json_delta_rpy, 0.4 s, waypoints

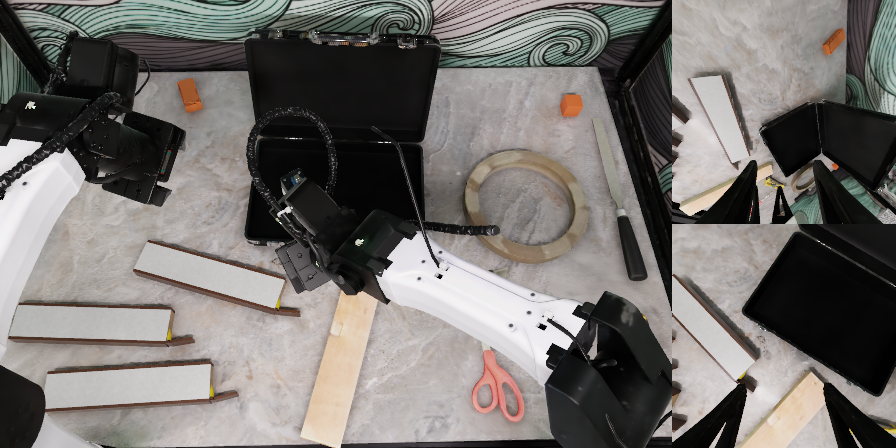R 320 33 117, 44 23 -87, 51 -86 3, 77. L 397 231 213, 40 -15 -91, 85 -32 42, 55. Camera -1 7 840, 45 0 -89, 0 -100 0

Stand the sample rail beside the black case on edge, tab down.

{"right": {"position": {"x": -9.6, "y": 61.5, "z": -6.3}, "rotation": {"roll": 3.3, "pitch": -2.4, "yaw": 25.5}, "grip": 0.83}, "left": {"position": {"x": 0.0, "y": 0.0, "z": -0.1}}}
